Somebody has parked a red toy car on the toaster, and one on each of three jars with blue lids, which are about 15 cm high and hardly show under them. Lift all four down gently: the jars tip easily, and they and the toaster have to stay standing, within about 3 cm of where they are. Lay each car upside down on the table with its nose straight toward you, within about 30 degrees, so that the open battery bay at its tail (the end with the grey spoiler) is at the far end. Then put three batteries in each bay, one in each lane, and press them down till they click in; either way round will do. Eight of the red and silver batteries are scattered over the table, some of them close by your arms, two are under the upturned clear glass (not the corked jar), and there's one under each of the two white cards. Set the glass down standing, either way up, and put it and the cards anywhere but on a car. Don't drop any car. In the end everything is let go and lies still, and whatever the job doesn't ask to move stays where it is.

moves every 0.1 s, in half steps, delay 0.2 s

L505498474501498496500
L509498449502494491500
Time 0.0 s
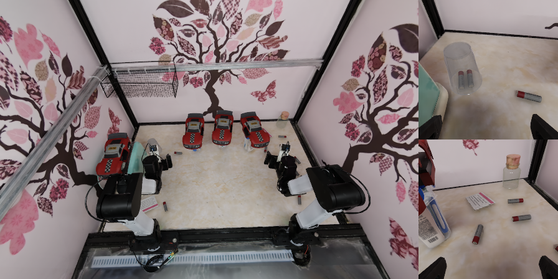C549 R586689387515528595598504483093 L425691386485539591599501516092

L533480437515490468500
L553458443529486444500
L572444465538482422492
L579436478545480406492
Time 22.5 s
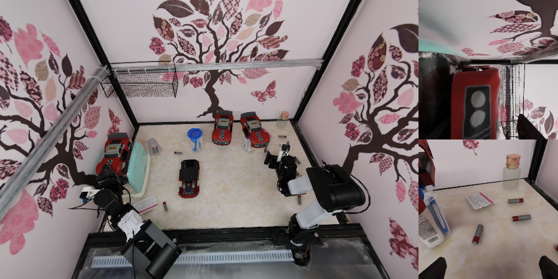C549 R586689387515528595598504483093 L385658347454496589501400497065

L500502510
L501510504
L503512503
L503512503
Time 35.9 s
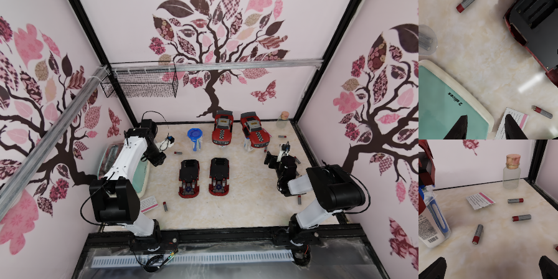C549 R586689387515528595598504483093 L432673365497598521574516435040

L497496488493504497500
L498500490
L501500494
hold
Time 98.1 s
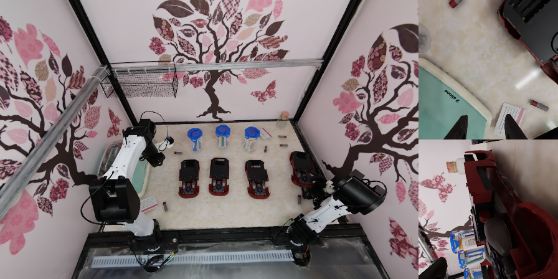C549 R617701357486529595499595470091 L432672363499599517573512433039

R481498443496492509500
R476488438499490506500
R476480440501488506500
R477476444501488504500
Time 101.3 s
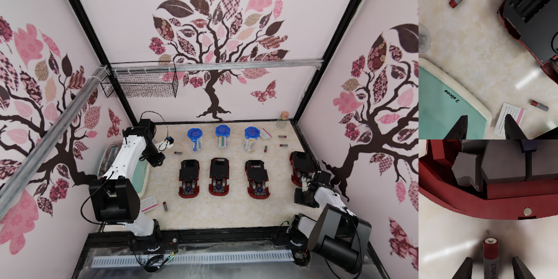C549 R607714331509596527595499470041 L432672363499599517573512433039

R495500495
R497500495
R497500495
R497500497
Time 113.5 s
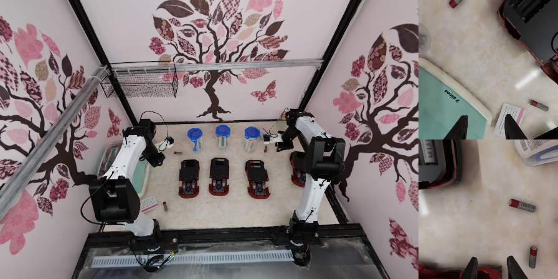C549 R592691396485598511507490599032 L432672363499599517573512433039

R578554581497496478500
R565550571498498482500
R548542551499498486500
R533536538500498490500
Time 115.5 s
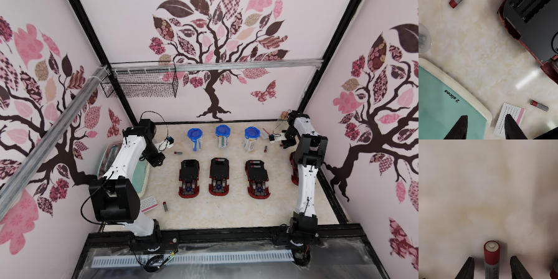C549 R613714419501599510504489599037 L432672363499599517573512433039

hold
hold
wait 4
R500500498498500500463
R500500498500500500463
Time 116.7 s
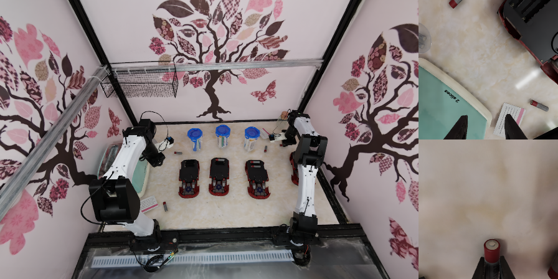C549 R613713419501599511504489599013 L432672363499599517573512433039

R499474488496500501490
R497446478
R494404456494500501490
R492362444
R474338432504502499490
R460340421508504498490
R421382411504506499490
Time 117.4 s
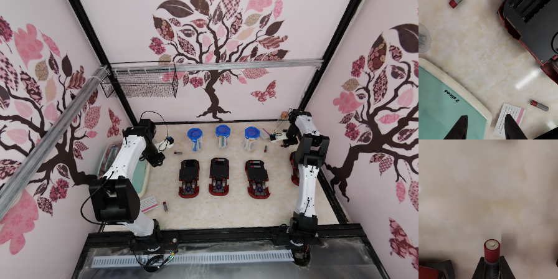C549 R612706413500600505504495600013 L432672363499599517573512433039

R389426414502506500490
R359466421500506500490
R351484431502506502490
R357488438504510501490
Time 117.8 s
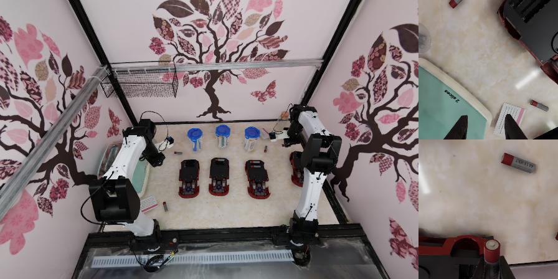C549 R600690397500600504505496600013 L432672363499599517573512433039

R362488441507512503490
R372488449509510502490
R383488452509510502490
R411494471509508504490
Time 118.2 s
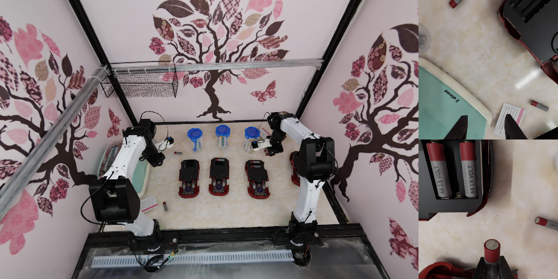C549 R576692384500600499503501600013 L432672363499599517573512433039

R434500482509508504490
R460508495509508504490
R473512500509506504490
R482514504509504504490
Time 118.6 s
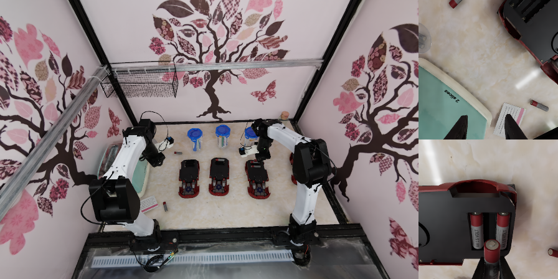C549 R562695377501600498503502600013 L432672363499599517573512433039

R486514503507502503490
R489504507507502503490
R492496508507502503490
R492492508507500503490
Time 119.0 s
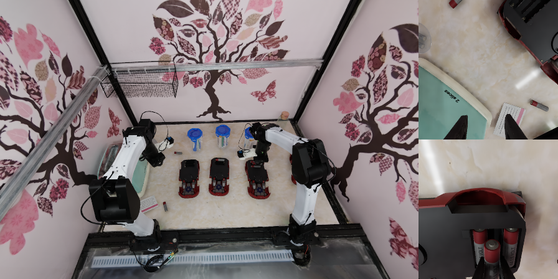C549 R560699376501600498504502600013 L432672363499599517573512433039

R493492504
R493490504
R492490502
R492490502
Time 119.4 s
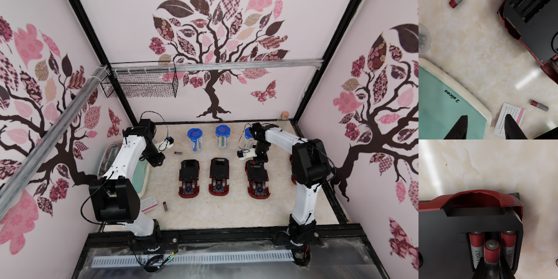C549 R560699377500600499504500600013 L432672363499599517573512433039

R495490503
R497490503
R498492502
R500492500
hold
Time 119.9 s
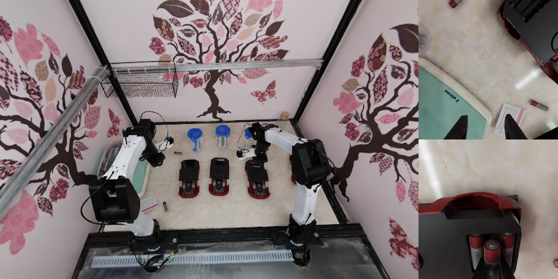C549 R559699377500600501504499600013 L432672363499599517573512433039

hold
hold
hold
R500508498
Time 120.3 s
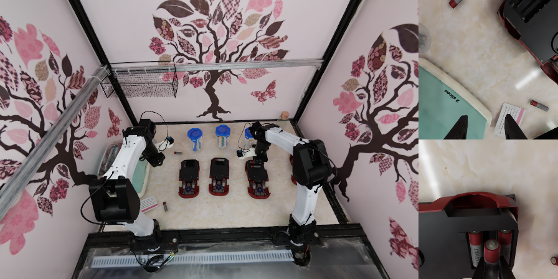C549 R559698377500600502504498600013 L432672363499599517573512433039

R500514498
R500512500
R498508502
R499504504502500502514
R499504504500500500510
R500504502500500500508
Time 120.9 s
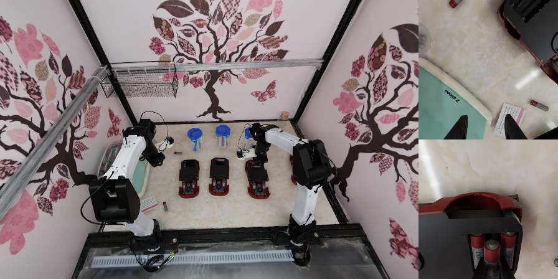C549 R559699377500600501504499600013 L432672363499599517573512433039

hold
hold
hold
R500490502
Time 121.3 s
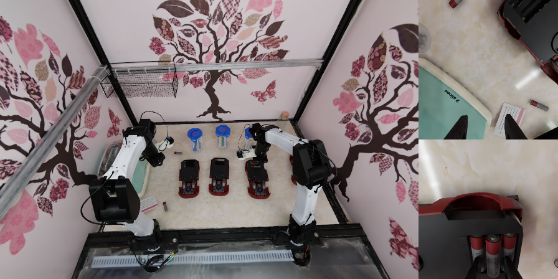C549 R559700377500600502504498600023 L432672363499599517573512433039

R502480498
R498474498
R496470501
R495474503
R496480501
R496486499500500500477
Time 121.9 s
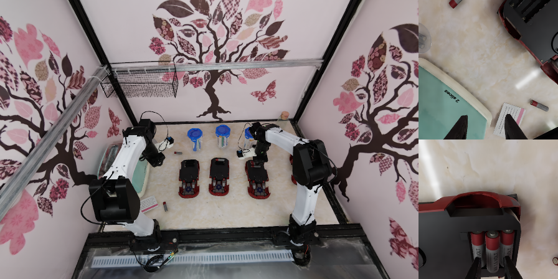C549 R559698377500600501504499600023 L432672363499599517573512433039

R496488501502500502477
R495496505504500501492
R494508508
R495522505
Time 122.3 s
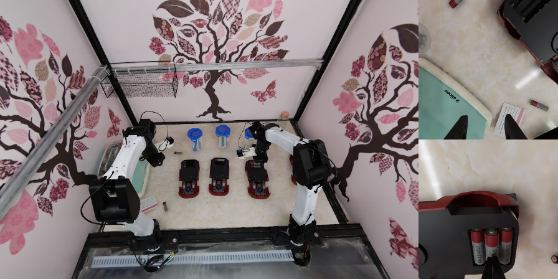C549 R559697377500600501505499600000 L432672363499599517573512433039

R497538503
R501548494
R504550489498500498500
R502540489
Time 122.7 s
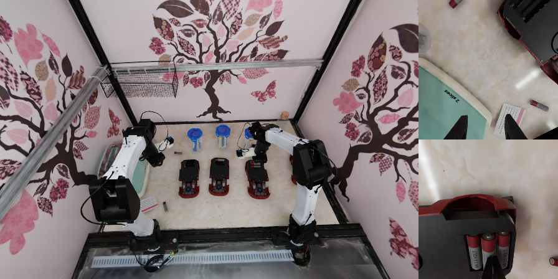C549 R559699377499600503505497600000 L432672363499599517573512433039

R504534489
R504534489493498497500
R503534487491498498500
R503534487491498498500
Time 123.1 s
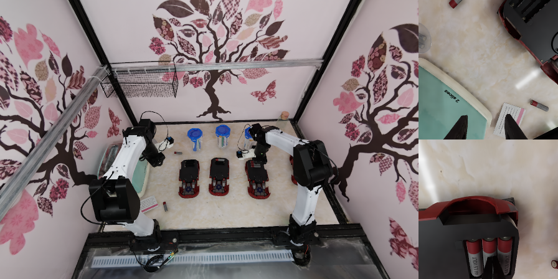C549 R559700377499600505505495600000 L432672363499599517573512433039

R503534487491498498500
R503534487491498498500
R503534487491498498500
R504494489494504499500
R504452491496508501500
R522436507499534506514
R540424522505558511509
R564430531507584515515
R584440535505600515507
R580456546508608517513
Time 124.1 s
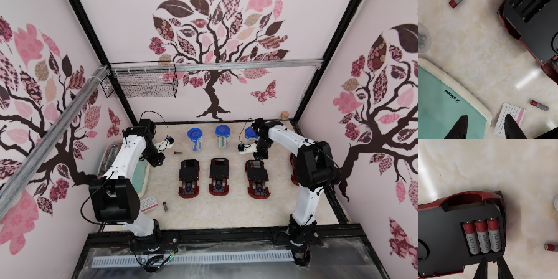C549 R561691380496600507521494598012 L432672363499599517573512433039

R570468554510610518508
R557490563513610520510
R549506571515612521506
R539532581515612523507
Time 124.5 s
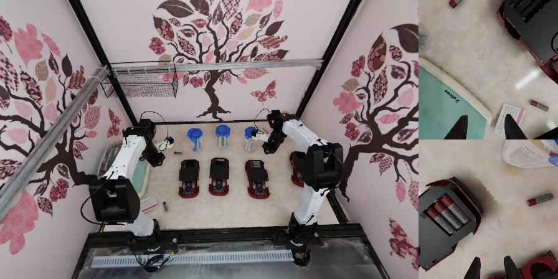C549 R573684386495599514567493574026 L432672363499599517573512433039

R533554593515614523505
R528578598513614524506
R528590598513612522500
R526588590514600517500
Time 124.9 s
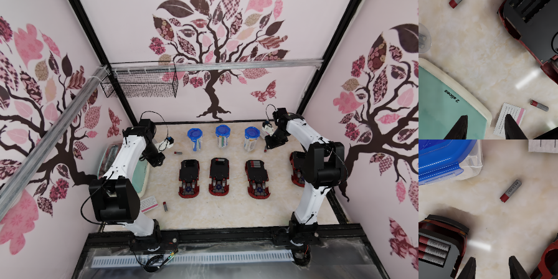C549 R578687395495597522596498529034 L432672363499599517573512433039

R527582584513590513500
R526572570512568508500
R525568558511552504500
R521562549510534500500
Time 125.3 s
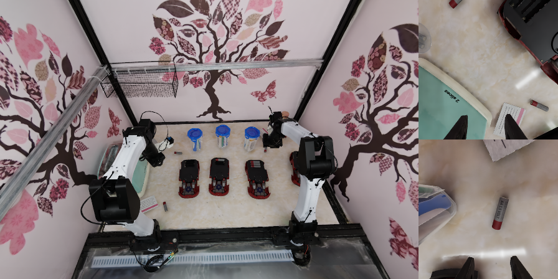C549 R579699404497597526598507484037 L432672363499599517573512433039

R520560543510522498500
R517562531505514497500
R517564521501508496500
R517552513501506494500
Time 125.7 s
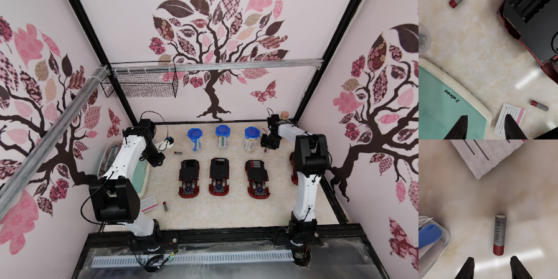C549 R579706410499596529594511469037 L432672363499599517573512433039

R518542508501504494500
R518534506501504494500
R517532504501504494500
R517532504499504494500
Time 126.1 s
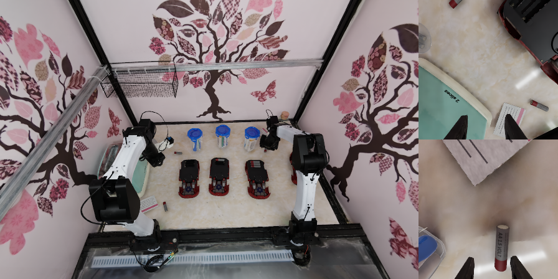C549 R579709411499596529594511468037 L432672363499599517573512433039

R517532502499504494500
R517528502499504494500
R514520499
R509508502
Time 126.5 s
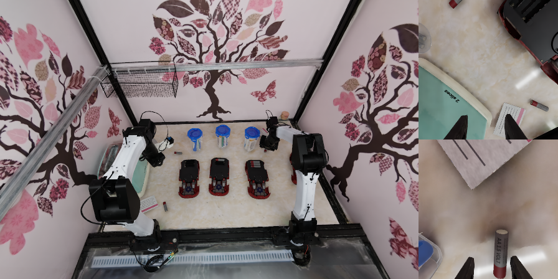C549 R580711412500596529594510467037 L432672363499599517573512433039

R505500503
hold
hold
hold
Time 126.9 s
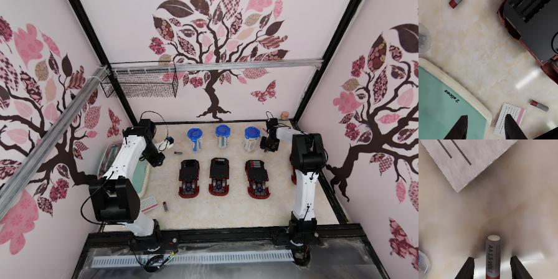C549 R581713412502596529594508466037 L432672363499599517573512433039

hold
R498500500498500500463
R498500500498500500463
R498498500500500502484
R498498500500500500488
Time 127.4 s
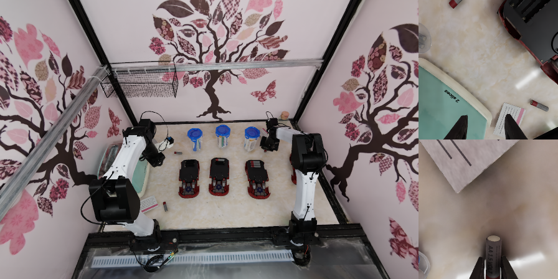C549 R581713412502596529594508466015 L432672363499599517573512433039

R498498500500500500488
R498498500500500500488
R503474487496504501490
R507448476494508499490
R533424464494536499490
R557400461496564499490
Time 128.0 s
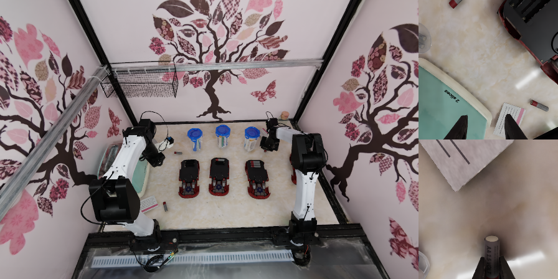C549 R582713411502596528593508465013 L432672363499599517573512433039

R581378461499588496490
R594368463503604493490
R599382455500610492490
R600400445496612493490
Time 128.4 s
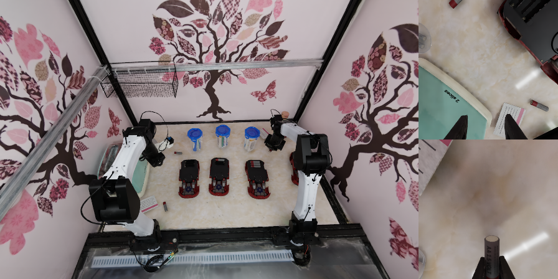C549 R589704406510597521579505439013 L432672363499599517573512433039

R603426440496612493490
R607446439494612493490
R607478439494606493490
R604502444493598495490
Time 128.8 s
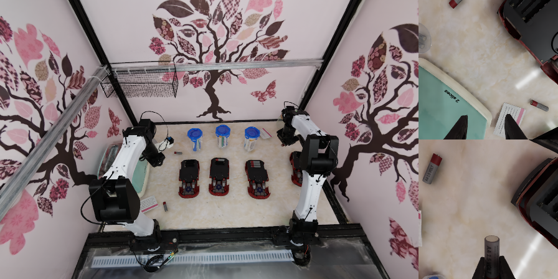C549 R605691403521597513536504407013 L432672363499599517573512433039

R586522452491580496490
R567528462493562495490
R542528476495540495490
R527526484497526495490
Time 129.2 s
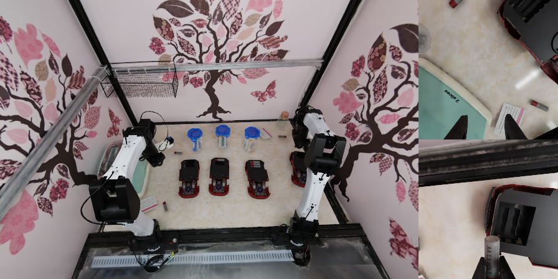C549 R621691398525597500489503401013 L432672363499599517573512433039

R513526487497514497490
R508530488495508497490
R505524487493504497490
R505516487495502497490
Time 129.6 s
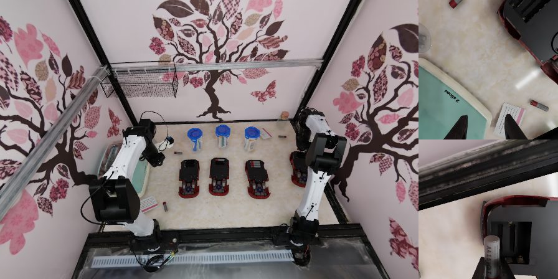C549 R625695397525597496476502403013 L432672363499599517573512433039

R505510487495500497490
R505506487
R506500488
R506500488
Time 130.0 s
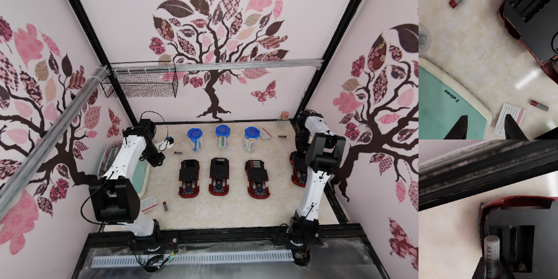C549 R625698396525597495475501403013 L432672363499599517573512433039

R504498489
R502496491
R503496493
R501494496
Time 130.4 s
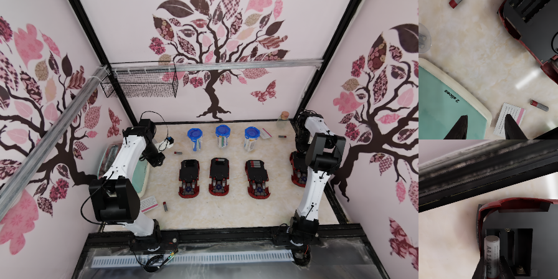C549 R626699395526596494475500403013 L432672363499599517573512433039

R500492498
R500492500
R500492500
R500492500
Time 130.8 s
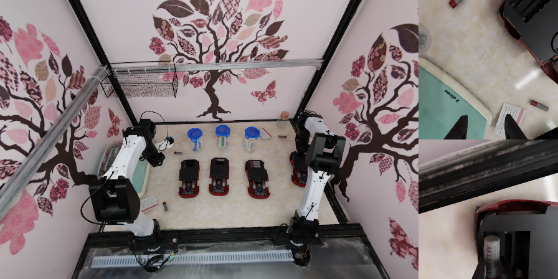C549 R626699395526596493475499403013 L432672363499599517573512433039

R500492500
R500492500
R500492500
R500492500
R498494502
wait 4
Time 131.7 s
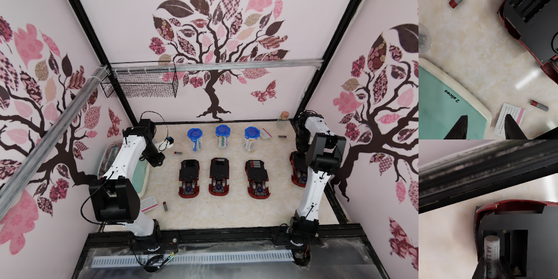C549 R626698395526596493475500403013 L432672363499599517573512433039

R500506502
R500512502
R500512502
R500512502
R500510502500500500514
R500510502500500500510
R500508500500500500508
R500508500
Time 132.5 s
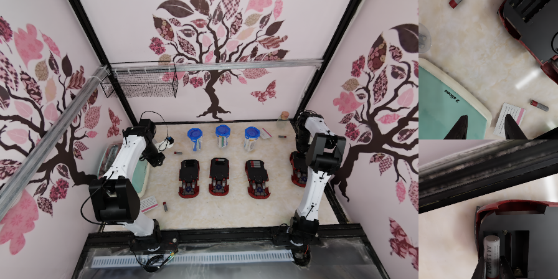C549 R626699395526596493475500403019 L432672363499599517573512433039

R500506498
hold
R499490496
R497476495498500500500
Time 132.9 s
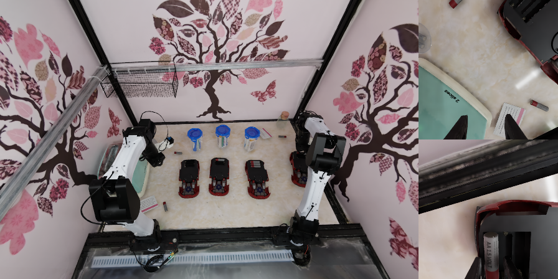C549 R626699395526596493475500403023 L432672363499599517573512433039

R503470495
R510466500500496500500
R511470504
R508478500
